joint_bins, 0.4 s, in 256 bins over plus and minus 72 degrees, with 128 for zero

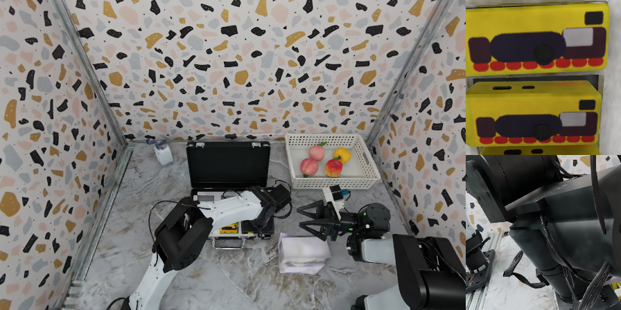R joints -5 87 19 79 -88 33, 245 -154 198, 11 99 0, 93 -11 -35, 59. L joints -53 126 97 -55 -10 -52, 291 -31 32, 20 1 -98, 0 -100 -1, 60. Camera -126 47 873, 67 0 -74, 1 -100 0

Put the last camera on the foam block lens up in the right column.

128 128 128 128 128 128 163 128 129 130 127 128 128 127
